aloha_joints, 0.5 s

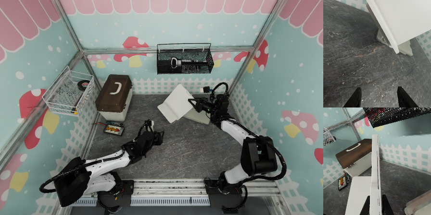R joints 5 90 57 24 -45 13, 433 -138 269, 61 78 -12, 72 -61 -33, 12. L joints -50 69 30 13 -16 -39, 272 59 145, 76 -47 -44, -25 -85 47, 49. Camera -125 45 883, 63 0 -78, 0 -100 0
[-0.870, 1.201, 0.516, 0.223, -0.272, -0.682, 0.53, 0.095, 1.574, 1.000, 0.417, -0.784, 0.235, 0.13]

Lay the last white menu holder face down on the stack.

[-0.870, 1.201, 0.516, 0.223, -0.272, -0.682, 0.54, -0.044, 1.478, 0.829, 0.654, -0.741, 0.575, 0.00]
